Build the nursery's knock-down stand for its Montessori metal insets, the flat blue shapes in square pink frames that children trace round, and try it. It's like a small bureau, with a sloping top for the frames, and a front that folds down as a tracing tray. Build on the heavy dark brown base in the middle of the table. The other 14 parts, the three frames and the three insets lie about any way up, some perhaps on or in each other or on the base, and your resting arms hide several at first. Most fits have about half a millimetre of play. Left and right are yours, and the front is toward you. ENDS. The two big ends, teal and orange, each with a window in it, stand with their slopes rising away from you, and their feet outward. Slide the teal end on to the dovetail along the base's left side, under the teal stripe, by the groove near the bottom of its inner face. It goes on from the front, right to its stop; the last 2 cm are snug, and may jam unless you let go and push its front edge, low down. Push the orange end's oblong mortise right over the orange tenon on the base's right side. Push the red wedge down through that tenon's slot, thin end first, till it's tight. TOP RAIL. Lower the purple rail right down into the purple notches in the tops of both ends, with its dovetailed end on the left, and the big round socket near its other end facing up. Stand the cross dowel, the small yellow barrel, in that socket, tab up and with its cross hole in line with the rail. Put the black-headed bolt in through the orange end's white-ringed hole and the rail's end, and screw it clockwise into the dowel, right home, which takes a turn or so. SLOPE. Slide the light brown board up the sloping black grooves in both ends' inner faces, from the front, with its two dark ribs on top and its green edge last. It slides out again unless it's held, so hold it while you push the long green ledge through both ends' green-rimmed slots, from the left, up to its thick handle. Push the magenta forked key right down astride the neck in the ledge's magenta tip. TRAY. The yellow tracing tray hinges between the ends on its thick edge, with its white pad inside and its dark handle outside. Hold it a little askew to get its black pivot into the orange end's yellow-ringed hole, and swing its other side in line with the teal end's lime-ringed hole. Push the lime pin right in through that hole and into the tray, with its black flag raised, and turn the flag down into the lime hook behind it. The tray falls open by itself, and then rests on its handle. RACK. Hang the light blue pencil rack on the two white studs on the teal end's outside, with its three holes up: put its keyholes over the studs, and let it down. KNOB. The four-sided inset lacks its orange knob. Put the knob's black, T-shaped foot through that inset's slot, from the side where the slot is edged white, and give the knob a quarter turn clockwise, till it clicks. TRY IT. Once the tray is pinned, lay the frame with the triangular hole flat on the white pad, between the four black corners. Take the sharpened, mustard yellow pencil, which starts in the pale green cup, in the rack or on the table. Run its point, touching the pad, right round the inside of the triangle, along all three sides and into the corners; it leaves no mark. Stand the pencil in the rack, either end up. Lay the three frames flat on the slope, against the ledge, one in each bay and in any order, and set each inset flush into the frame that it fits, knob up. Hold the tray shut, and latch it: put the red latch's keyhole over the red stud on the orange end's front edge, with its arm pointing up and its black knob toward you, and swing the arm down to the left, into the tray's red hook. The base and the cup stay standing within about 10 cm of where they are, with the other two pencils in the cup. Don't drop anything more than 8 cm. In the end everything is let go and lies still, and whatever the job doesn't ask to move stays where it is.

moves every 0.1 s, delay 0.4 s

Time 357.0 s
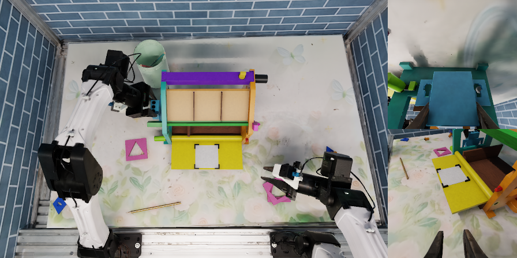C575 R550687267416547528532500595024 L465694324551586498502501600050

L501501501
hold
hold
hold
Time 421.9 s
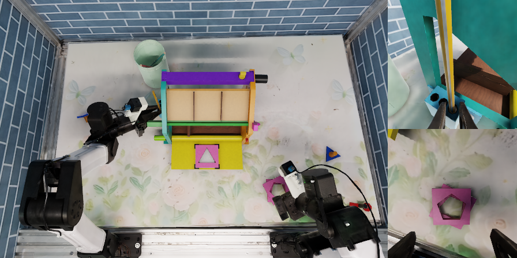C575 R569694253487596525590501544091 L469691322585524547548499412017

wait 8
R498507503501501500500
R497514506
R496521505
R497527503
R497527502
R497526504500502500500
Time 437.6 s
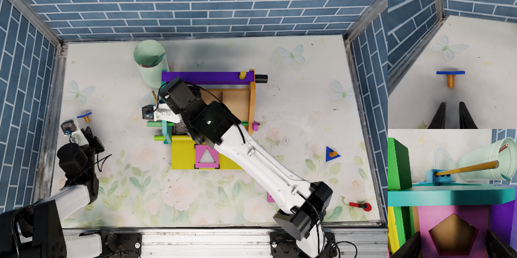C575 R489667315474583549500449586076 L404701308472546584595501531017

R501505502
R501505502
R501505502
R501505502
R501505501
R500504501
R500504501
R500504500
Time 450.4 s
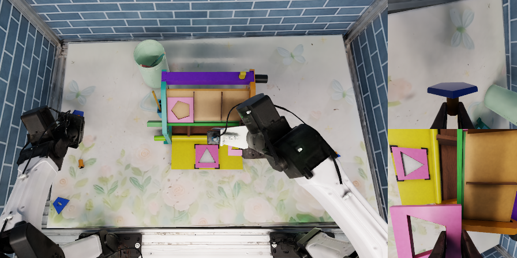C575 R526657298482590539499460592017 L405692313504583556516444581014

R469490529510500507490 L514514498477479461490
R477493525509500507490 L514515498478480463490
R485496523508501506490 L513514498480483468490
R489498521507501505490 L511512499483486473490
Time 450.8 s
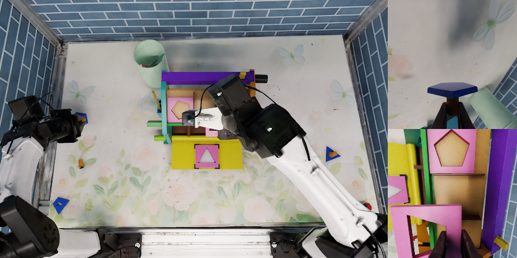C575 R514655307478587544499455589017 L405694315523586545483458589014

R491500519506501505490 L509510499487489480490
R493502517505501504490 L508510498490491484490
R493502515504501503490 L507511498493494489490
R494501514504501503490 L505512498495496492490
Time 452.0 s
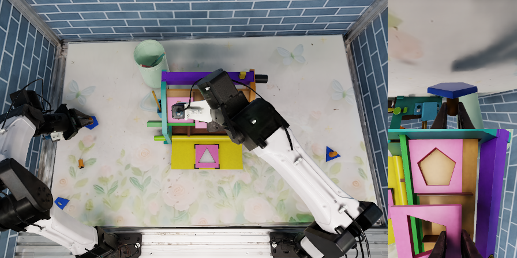C575 R509657313475584548500450587018 L407702317547581534453492588013

L504508496496499496490
L503506497497499497490
L502502497
L501499498
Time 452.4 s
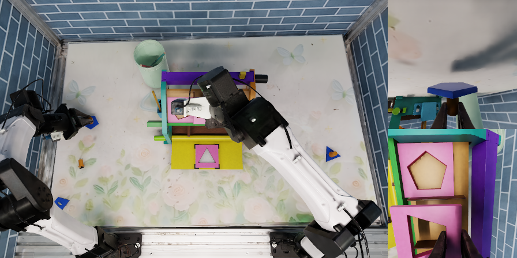C575 R508656315473582550502448586018 L407703317548581533452493587013

L501499498
L501498498
L501499499
hold
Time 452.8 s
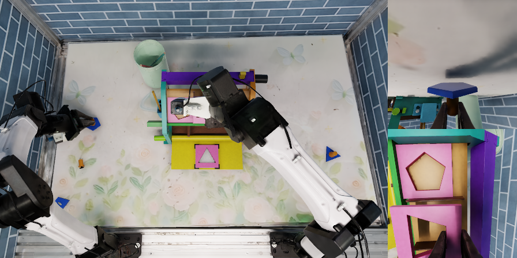C575 R508657315473582550502448586018 L407704316550581532451496587013

hold
hold
hold
R502507501499500499490
R503514503498499498490
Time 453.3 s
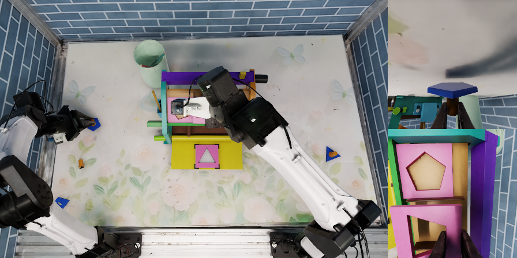C575 R508657315474582550501448586018 L408704316550581532451496587013

R502513504
R501507505
R500502505
R499500504
R499500504
R499500504
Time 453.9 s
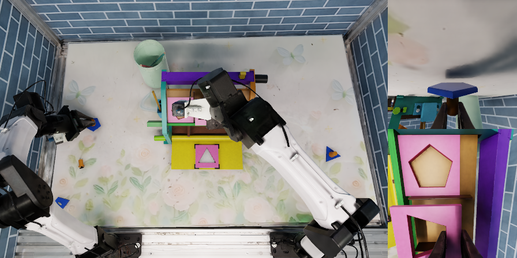C575 R509660315475584548499450587018 L408704316550581532451496587013

R499500503
R499500502
hold
hold
hold
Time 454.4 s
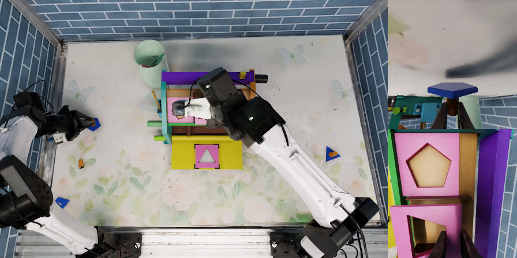C575 R509660315475584549499450586018 L408704316550581532451496587013

R499500501
R499501502499501501490
R499503503
R499503504
R498502504
R498501504
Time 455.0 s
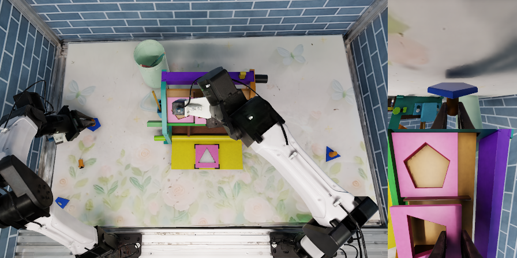C575 R509661316476584548500450587018 L408704316550581532451496587013

R498502504
R499504503
R499506503
R499507502
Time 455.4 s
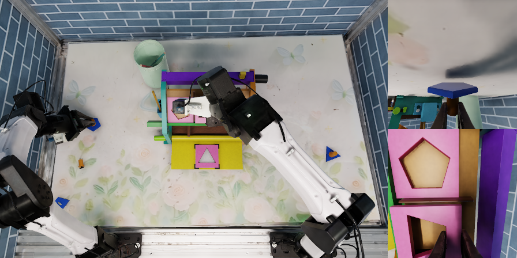C575 R509662317476584548500450587018 L408704316550581532451496587013

R499510503
R499511503
R499510503
R499508501
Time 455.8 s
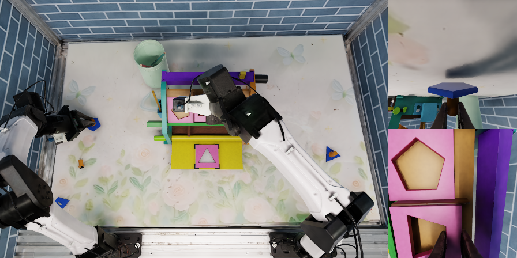C575 R509663318475583549501449586018 L408704316550581532451496587013

R499506500
R499505500
R499505500
R499505500
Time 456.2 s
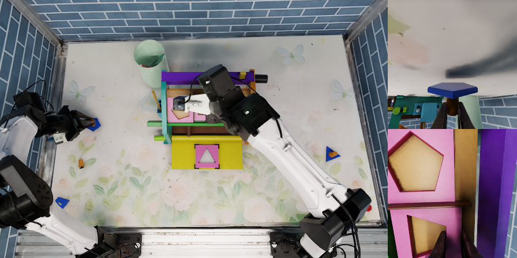C575 R509665320475584549501450587018 L408704316550581532451496587013

R499505500
R499505500
R500500500
hold
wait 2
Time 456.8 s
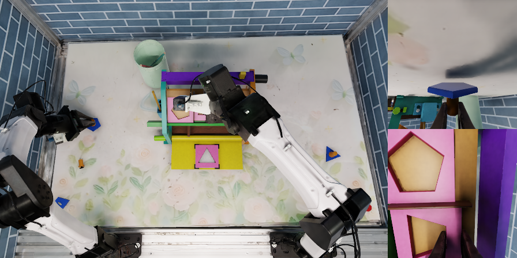C575 R509665320474584548501450587018 L408704316550581532451496587014

R500499500500500500514 L500501500
R500499500500500500511 L500503500
R500499500500500500510 L500505500
L500507500
L499507500
L499506500
L499505501
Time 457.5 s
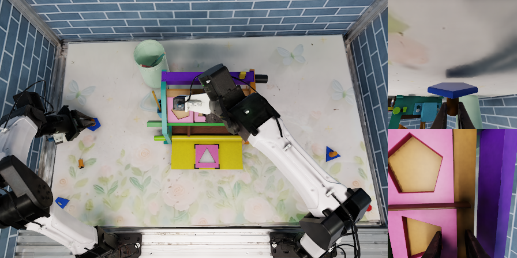C575 R509665320474583549501450586028 L408704316550581532451496587014

L500505500
L500505500
L500505500
L500504500
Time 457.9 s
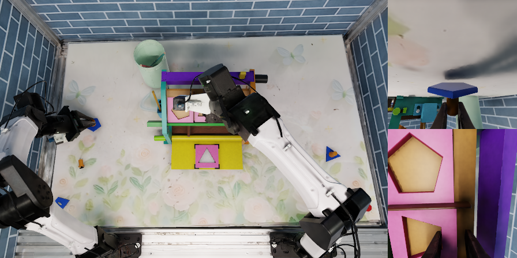C575 R509665320474583549501450586028 L408705316550581532451496587014

L499503501
L500503500
L500503500
L500503499
L500503499
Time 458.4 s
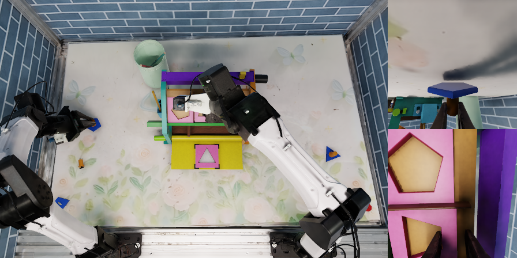C575 R509665320474584548501450587028 L407705316550581532451496587014

L500503499
L500503499
L500503499
L500503499
L500503499
L500503500
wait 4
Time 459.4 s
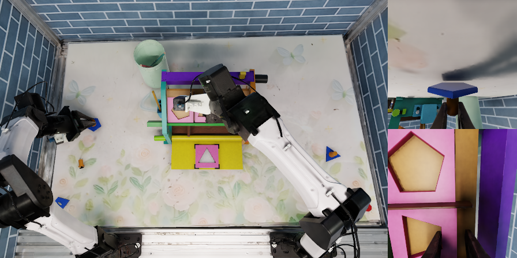C575 R509665320475584548501450587028 L408706316550581532451496587014

L500500500500500500523
L500500500500500500523
L500500500500500500519
hold
hold
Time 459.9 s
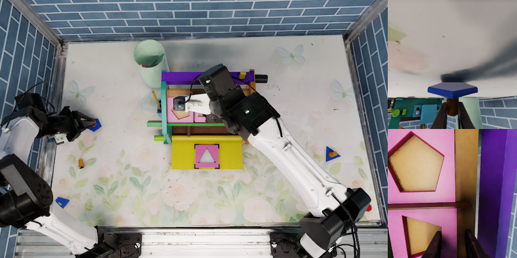C575 R509665320475584548501450587028 L408706316550581532451496587016

hold
hold
hold
hold
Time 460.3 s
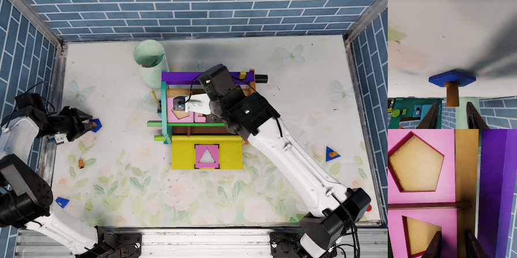C575 R509665320475584548501450587028 L408706316550581532451496587035

hold
R503484491500501501513 L499487500501503504500
R507470482500502502513 L499473500501506507500
R503473463494501501507 L499474499500514516500
R500480446488501500500 L498477499500521523500
R496510434479501495500 L500486495497528527500
R495540428471502490500 L498491491495530529500
R499551428469503487500 L493489490494531529500
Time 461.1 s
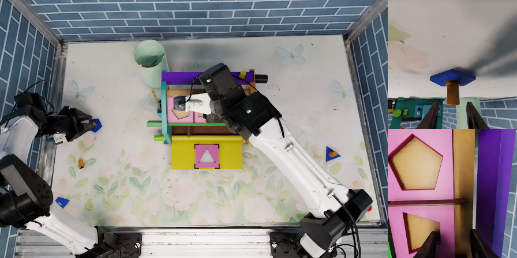C575 R510662318475584548502451587041 L406704316547583530454495588035

R502554430470504486500 L490490489493531529500
R505557434473505485500 L489487490493530528500
R507557438475505486500 L490486492493529527500
R508551449480504487500 L491488493493525523500
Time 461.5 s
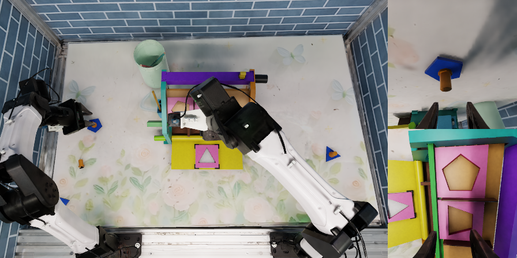C575 R506665298479593529499470595041 L407700317529594516486488598035

R509546459484504489500 L492488496494521519500
R508536471488503492500 L492495497496515514500
R507530479491502494500 L494501498497511510500
R505524486494502496500 L495505498497506507500
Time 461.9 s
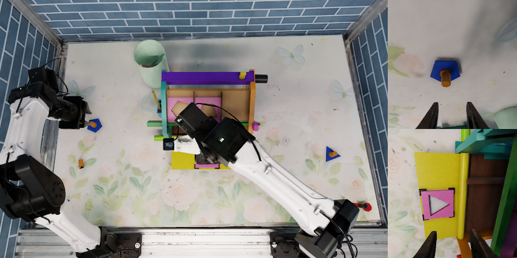C575 R506679282491599510498490599041 L407697316510599507515491598035

R504522488495501497500 L497507498498504505500
R505520488495501497500 L498508498498503504500
R505518488495500497500 L498508498499502503500
R505515489496500497500 L499505499499502503500
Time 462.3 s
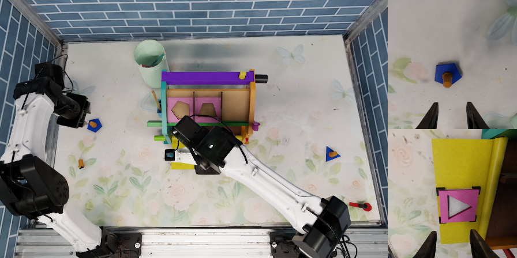C575 R507685278495600505500495600041 L406696316503600505525495597035

R504512489496500497500 L499503500499502503500
R505510489496500497500 L498502500500502503500
R505509489496500496500 L498501500500502503500
R505509488495500496500 L498501500500502503500
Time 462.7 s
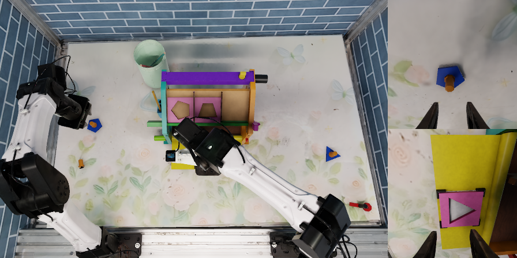C575 R507688278495600505500495600041 L406699316502600503526496597035

R506509488495500496500 L499500500500501503500
R506509490496500496500
R505508492496500497500
R504505495497500498500
